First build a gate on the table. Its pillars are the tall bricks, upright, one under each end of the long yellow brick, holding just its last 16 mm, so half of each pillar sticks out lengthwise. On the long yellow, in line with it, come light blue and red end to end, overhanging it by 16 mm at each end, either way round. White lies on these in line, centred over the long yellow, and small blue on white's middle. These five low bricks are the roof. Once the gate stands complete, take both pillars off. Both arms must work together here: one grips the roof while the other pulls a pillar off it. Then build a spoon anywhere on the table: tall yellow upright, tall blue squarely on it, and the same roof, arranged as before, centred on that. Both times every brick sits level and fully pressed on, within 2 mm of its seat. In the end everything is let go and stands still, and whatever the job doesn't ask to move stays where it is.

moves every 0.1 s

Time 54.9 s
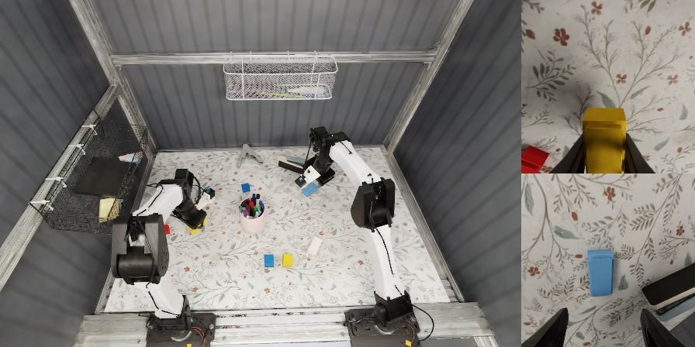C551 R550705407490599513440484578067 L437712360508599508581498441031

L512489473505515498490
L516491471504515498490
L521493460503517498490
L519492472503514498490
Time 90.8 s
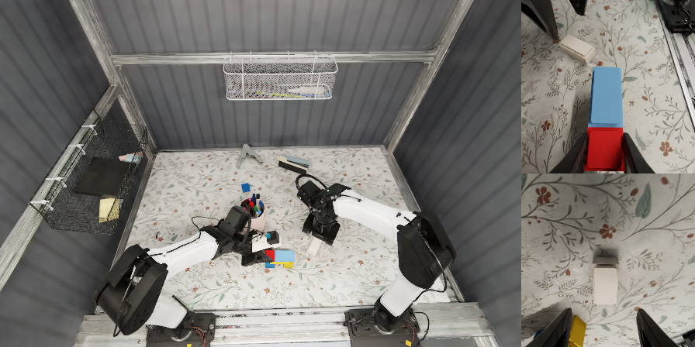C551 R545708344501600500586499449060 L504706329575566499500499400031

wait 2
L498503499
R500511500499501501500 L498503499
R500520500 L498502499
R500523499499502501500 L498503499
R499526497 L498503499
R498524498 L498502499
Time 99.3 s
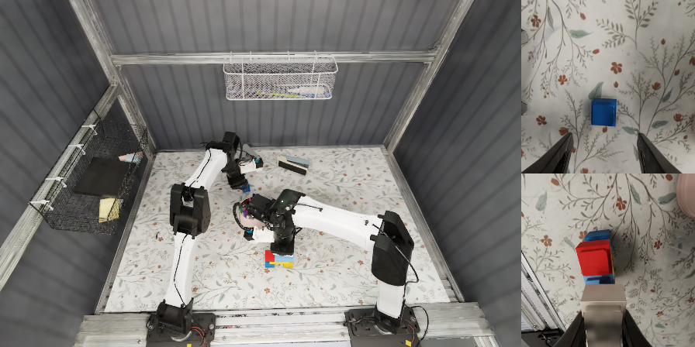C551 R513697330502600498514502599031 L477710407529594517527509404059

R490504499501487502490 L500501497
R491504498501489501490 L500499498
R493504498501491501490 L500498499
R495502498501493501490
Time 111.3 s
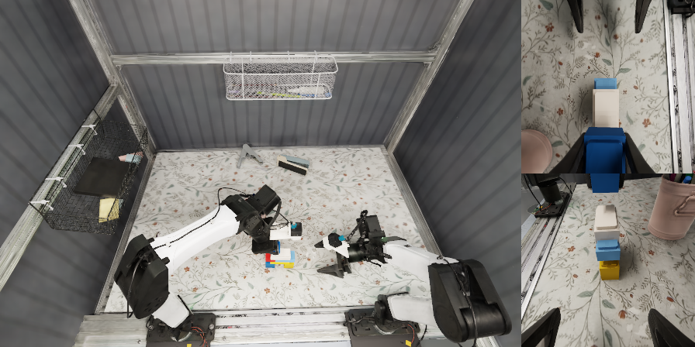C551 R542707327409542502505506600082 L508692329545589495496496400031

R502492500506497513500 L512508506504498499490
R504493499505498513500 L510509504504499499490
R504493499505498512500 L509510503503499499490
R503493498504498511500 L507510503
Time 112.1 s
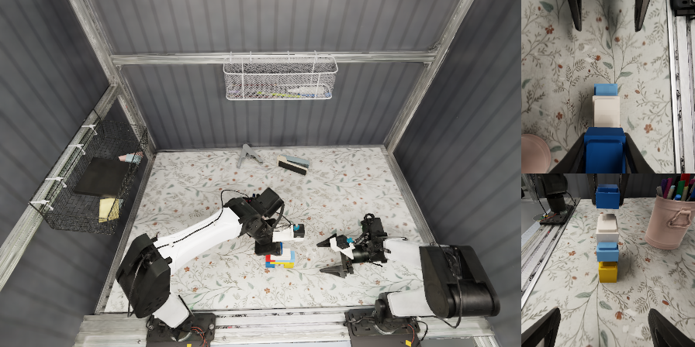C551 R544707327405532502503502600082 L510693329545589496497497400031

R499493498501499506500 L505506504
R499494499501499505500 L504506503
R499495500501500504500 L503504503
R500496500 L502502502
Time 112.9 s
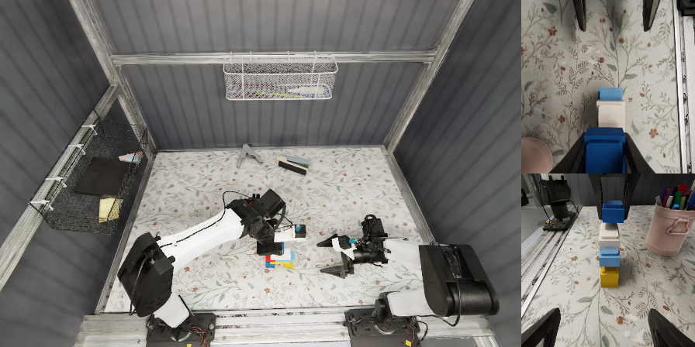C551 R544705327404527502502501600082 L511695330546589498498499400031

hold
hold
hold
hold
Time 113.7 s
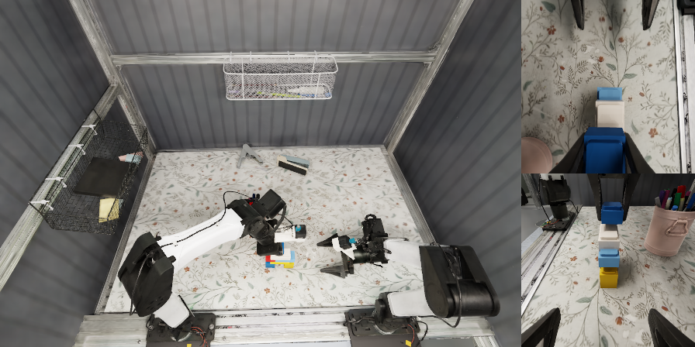C551 R544705327404527502503501600082 L511695330544590498497499400031

L502497498501499515490
L502495499502498520490
L499496499502497523490
L493498498501496525490
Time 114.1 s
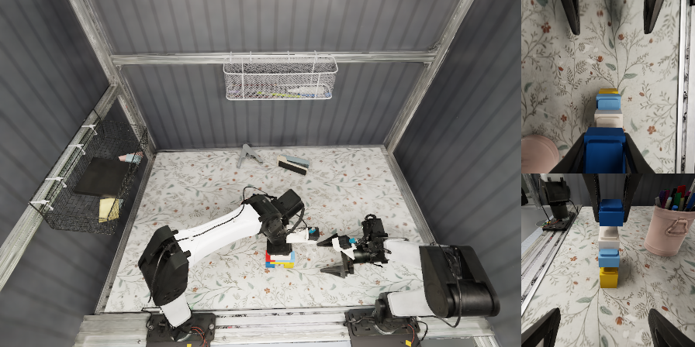C551 R544705327404527502503501600082 L516694329529596499496501400031

L488501498501496522490
L486503498501496518490
L486502498500497513490
L489500500500498508490
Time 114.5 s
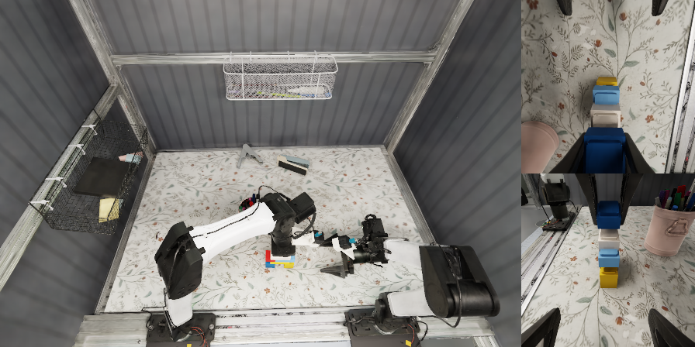C551 R544705327404527502503501600082 L515695329514599500498501400031

L492498501500498504490
L494497501
L496497501
L496497501
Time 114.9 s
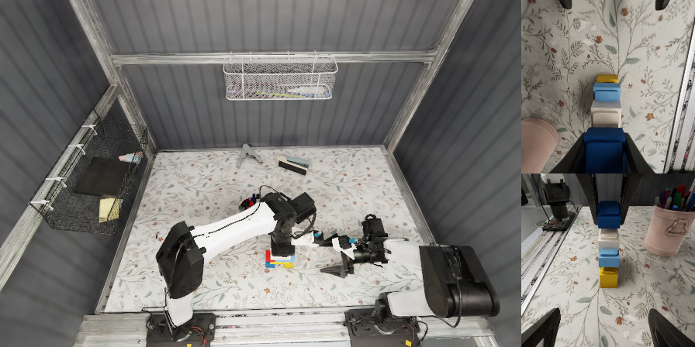C551 R544705327404527502503501600082 L514695329512599500499501400031

L497497501
L498497501
L499498501
L499498501
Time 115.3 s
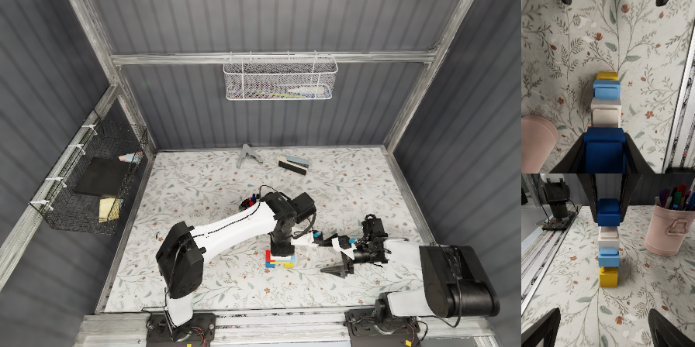C551 R544705327404527502503501600082 L513695329511599501499501400031

L500498501
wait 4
L499502500
L499505500
L498508499
L497511498500501501490
L497509498
L499506500
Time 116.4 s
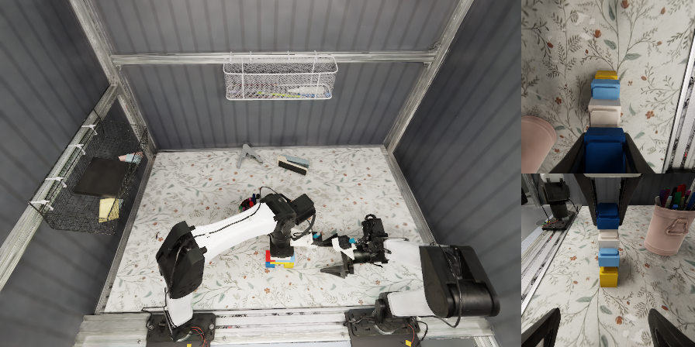C551 R544705327404527502503501600082 L513696328510599500499500400031

L499504500
L498504499
L498504499
L498504499
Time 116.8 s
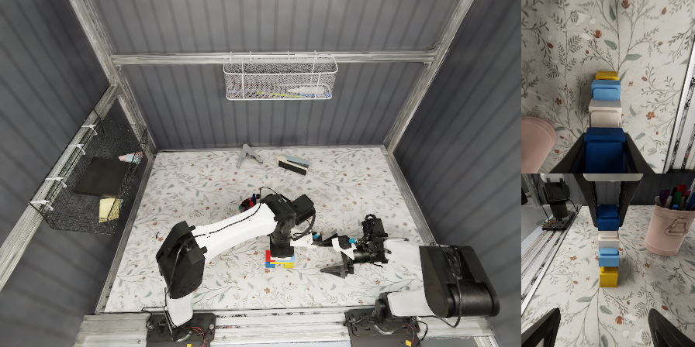C551 R544705327404527502503501600082 L513697328510599500499500400031

L499502499
hold
hold
hold
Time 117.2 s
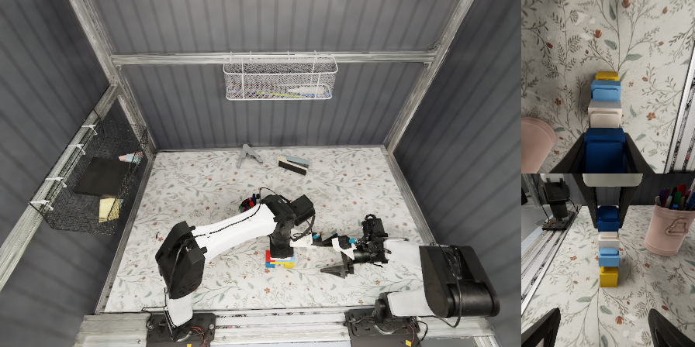C551 R544705327404527502503501600082 L513698328511599501499501400031

hold
hold
L499501500500501498490
L499502501500502496490
L499503501499502496490
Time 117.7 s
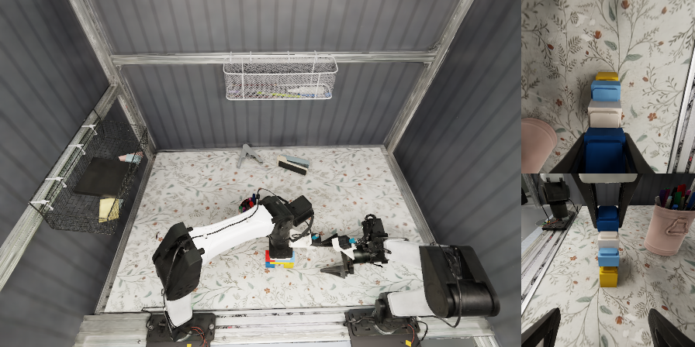C551 R544705327404527502503501600082 L512697328512599502498502400031

L501503501499501496490
L502503501498501497490
L502503500
L502503500
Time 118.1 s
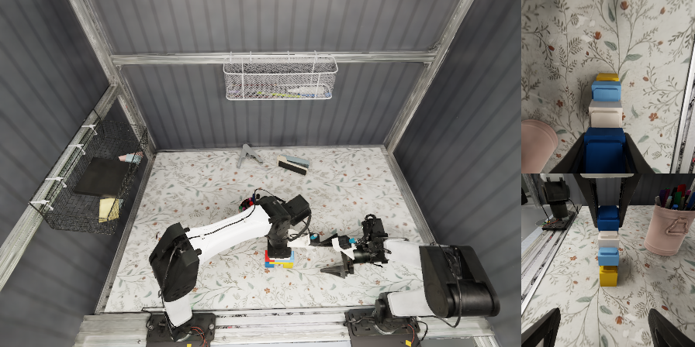C551 R544705327404527502503501600082 L512698329515599502497502400031

L502503500
L502503500
L501502500
L501502499
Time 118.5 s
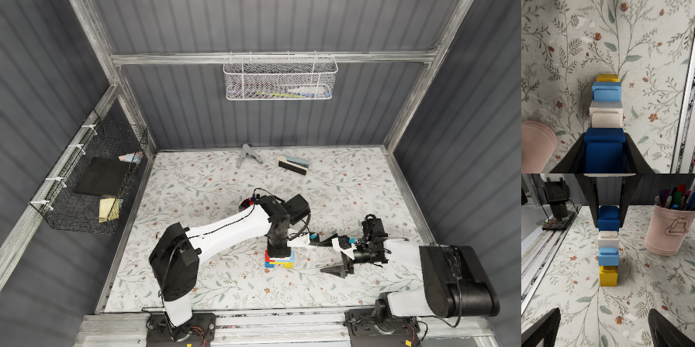C551 R544705327404527502503501600082 L512698329516599501497501400031

L501502499
L501502499
L501502500
L501502500
L501502500
hold
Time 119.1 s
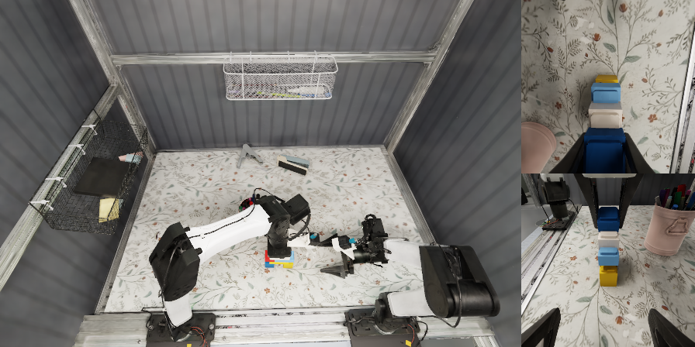C551 R544705327404527502503501600082 L512698329516599500497501400031

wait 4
L498501500
L497502500
L497502500
L497502500
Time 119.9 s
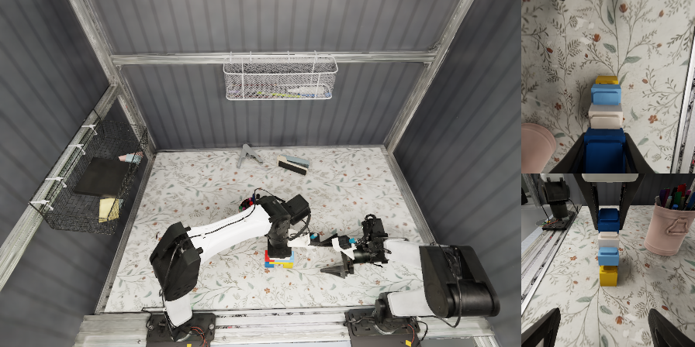C551 R544705327404527502503501600082 L513698329516599500497500400031

L496501500
L497501500
L496501499
L497501499
L497500500
L497500500
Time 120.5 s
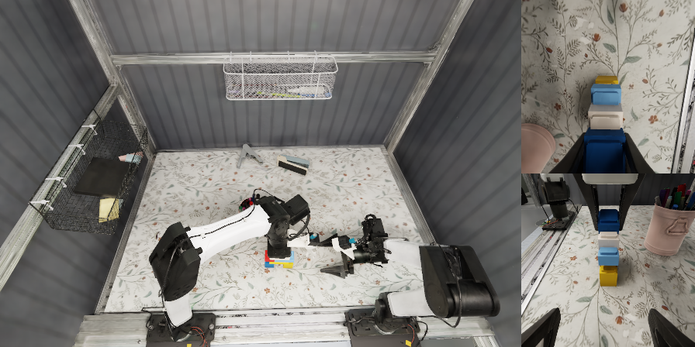C551 R544705327404527502503501600082 L512699329516599500497500400031

L497500499
L497500499
L498500500
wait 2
L498500500
L497501500
L497501500
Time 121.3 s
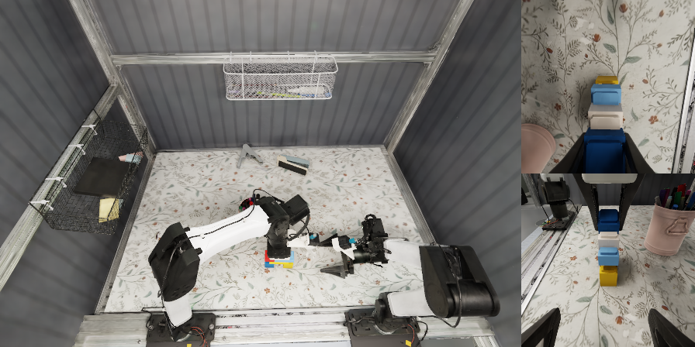C551 R544705327404527502503501600082 L512699329517599500497501400031

L497501500
L497501500
L497501500
L497501500
L497501500
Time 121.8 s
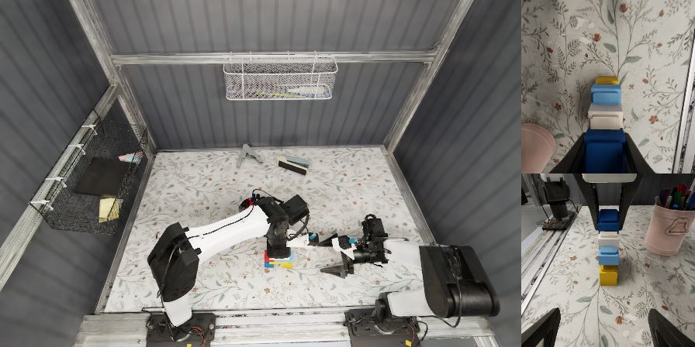C551 R544705327404527502503501600082 L512699329517599500497501400031

L498501499
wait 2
L499490499
L499479499
L499479499500500498490
L505481502500500491490
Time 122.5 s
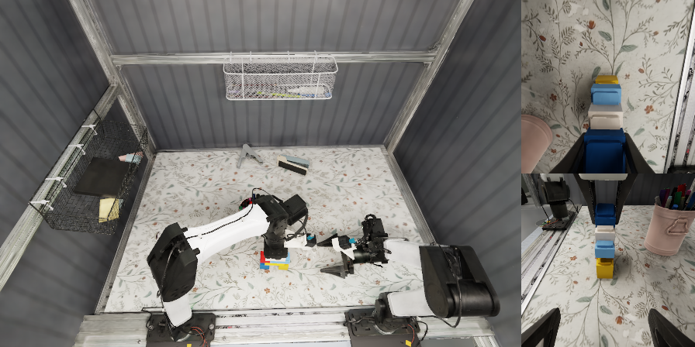C551 R544705327404527502503501600082 L509697327512599498497498400031

L509484504501499482490
L511484503501499475490
L517482503502500471490
L523480505503500468490
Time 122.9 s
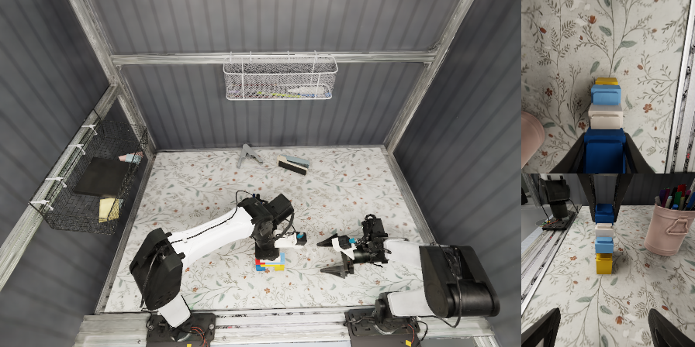C551 R544705327404527502503501600082 L505698327524597497501497400031

L527480506503501471490
L527479506503502474490
L527479507503502478490
L525479506503502481490
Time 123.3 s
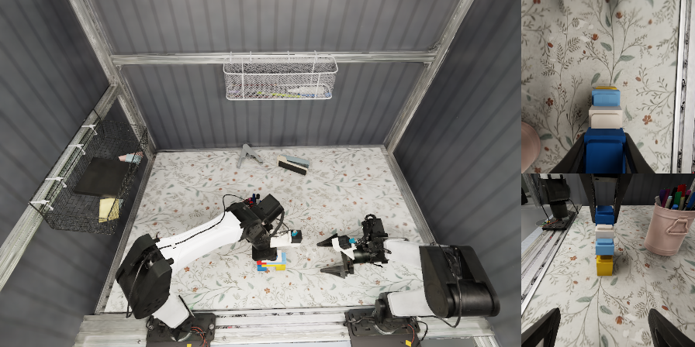C551 R544705327404527502503501600082 L506699327537593497502496400031

L523482506504502484490
L521485505504502487490
L520486505504502488490
L519486505503502489490
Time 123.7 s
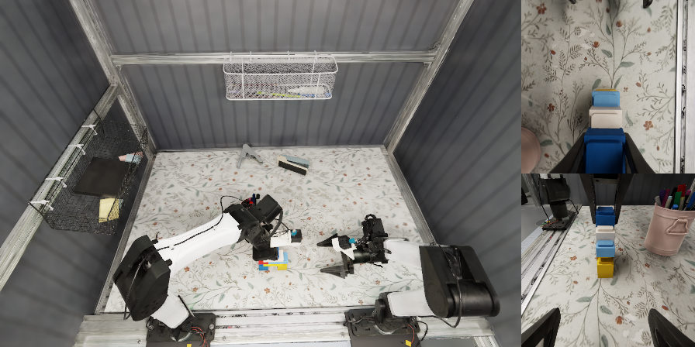C551 R544705327404527502503501600082 L507698327541591498501497400031

L517486505503502490490
L516486504503502491490
L516486504503502491490
L516486504503502491490
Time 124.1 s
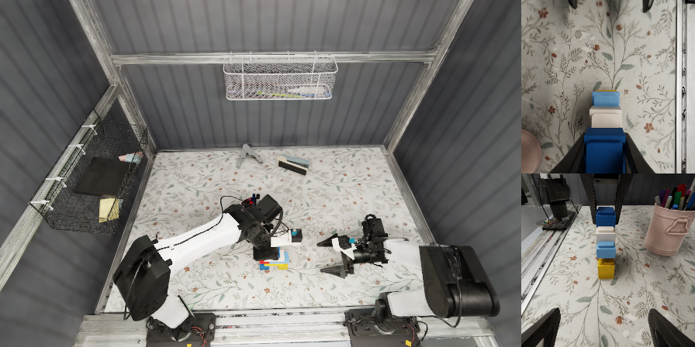C551 R544705327404527502503501600082 L508698328543590498501497400031

L514487504502502492490
L511488503502501494490
L507490502502501496490
L505492502502501497490
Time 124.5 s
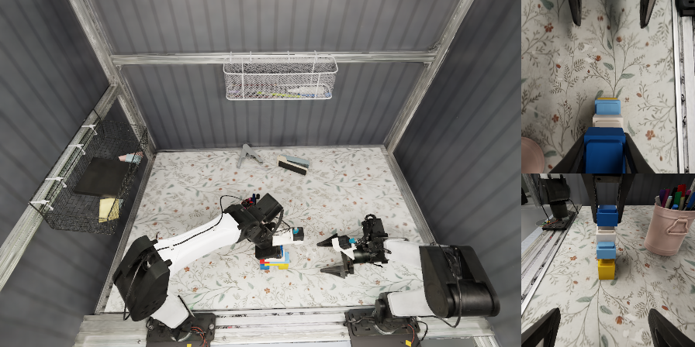C551 R544705327404527502503501600082 L510697328548588499500498400031

L503493502
L502496502
L501498501
hold
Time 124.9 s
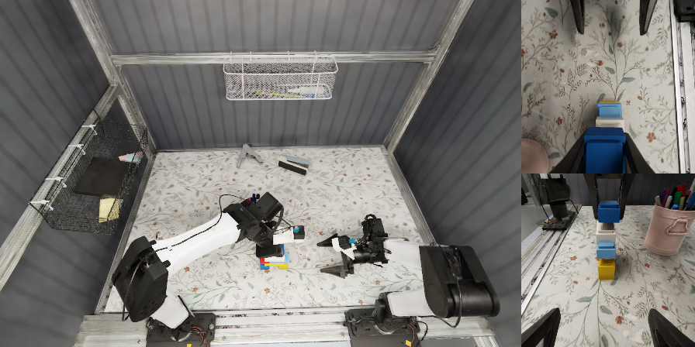C551 R544705327404527502503501600082 L511695329549587499499500400031

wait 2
L496502499500499501490
L493503498
L491504496
L489506495499499503490
L489512495499499503490
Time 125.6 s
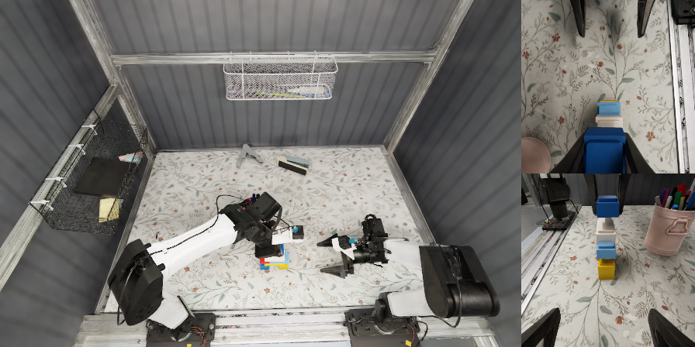C551 R544705327404527502503501600082 L511693328551586501499501400031

L490516496498499504490
L490517496498499504490
L492513498499499503490
L494511499499499503490
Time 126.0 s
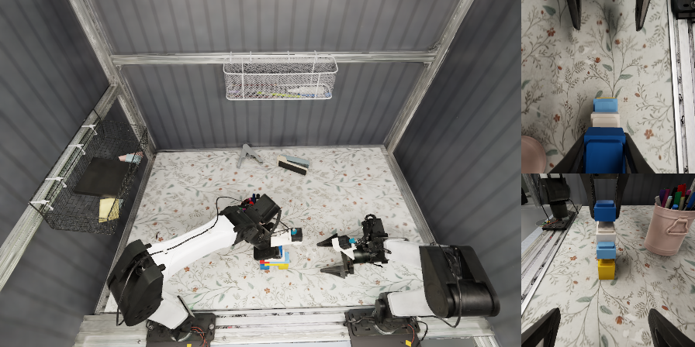C551 R544705327404527502503501600082 L510695327549587500499500400031

L494509500
L494509500
L494509500
L495508500
L496506500
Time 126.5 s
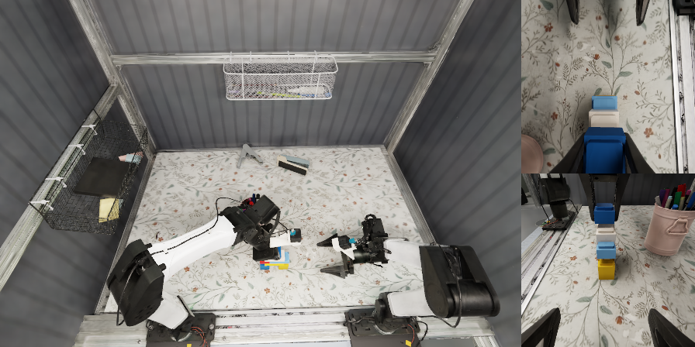C551 R544705327404527502503501600082 L509696327549587499500499400031

L498504501
L498504500
L498503500
L499502500
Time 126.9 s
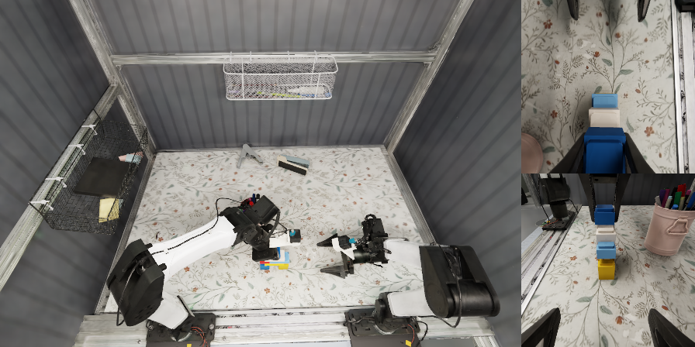C551 R544705327404527502503501600082 L508697327548588499500499400031

hold
hold
L500501501
hold
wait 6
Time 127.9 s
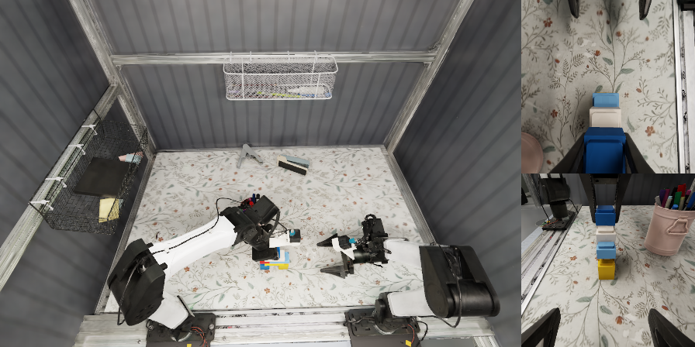C551 R544705327404527502503501600082 L508698327547588499500499400031

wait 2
L500502501500499501490
L500505500499499502490
L501507500
L501507500498499502490
L500508500498499502490
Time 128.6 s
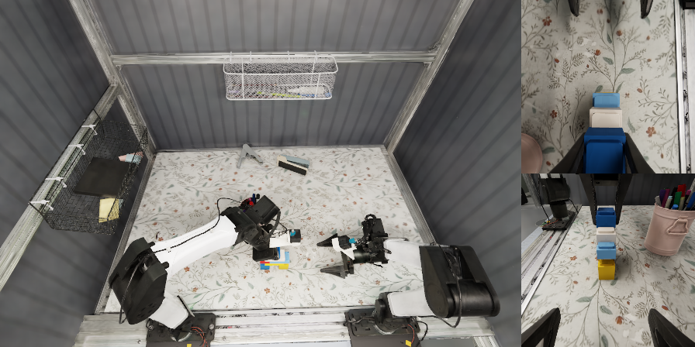C551 R544705327404527502503501600082 L508698328547588499500499400031

L499510499498499503490
L497512498497499504490
L494513496496499506490
L491515495496499507490
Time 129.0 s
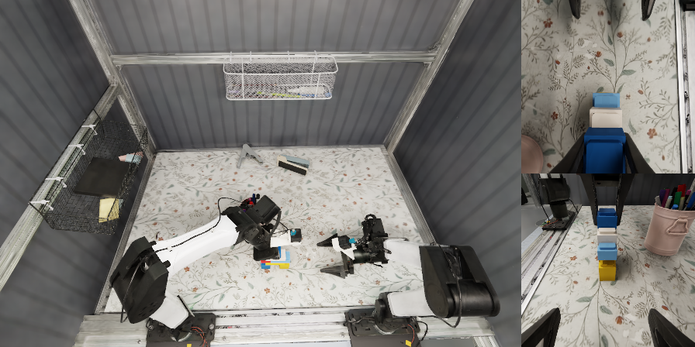C551 R544705327404527502503501600082 L509698328547588499500499400031

L489517493495499508490
L488518493495499508490
L486519492495499509490
L484521490494498510490
L481520489494498511490
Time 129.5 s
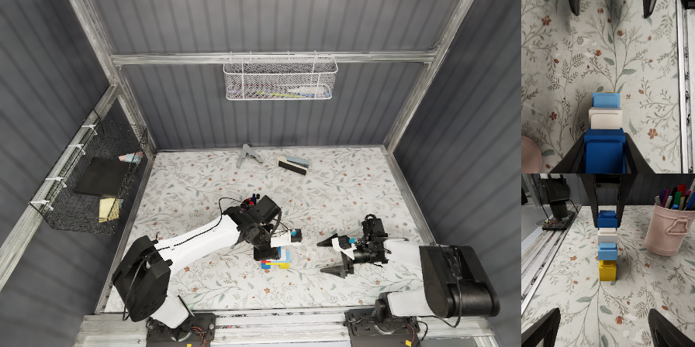C551 R544705327404527502503501600082 L509699328546589499500499400031

L481519489494498511490
L480521488494498512490
L478522487494498512490
L476524485493498513490
L475524485493498514490
L473525484493498515490
L471527482492498516490
L468528481492498517490
L468529481492498517490
L466531480491498518490
L464533479490498520490
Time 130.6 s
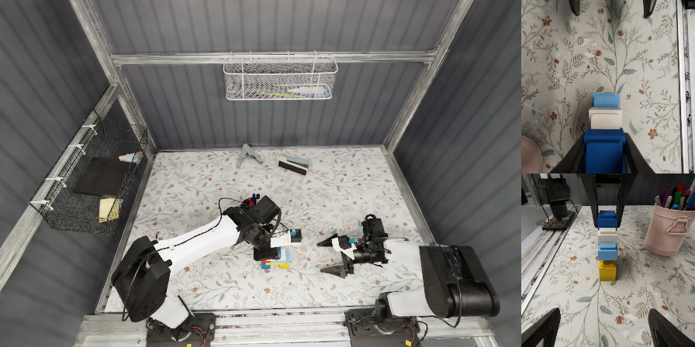C551 R544705327404527502503501600082 L509699328547588499500499400031

L462534477489498521490
L461536476489498522490
L458538475489498523490
L456539474488498524490
L454541473487498525490
L500500500500500500490
hold
L499501499
L497503499
R488504501 L497503499499500502536
R475509501500499500500 L497503499499500502536
R463512503500498500500 L497502498499500502523
